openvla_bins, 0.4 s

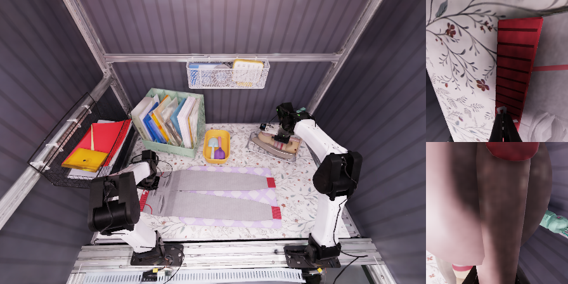R 365 -27 848, 22 23 95, 36 -92 14, 24. L -341 232 805, -40 56 73, 92 28 28, 0. Camera 798, 0 -63 -78

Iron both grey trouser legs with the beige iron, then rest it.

141 123 136 127 129 130 0 128 128 128 128 129 129 0
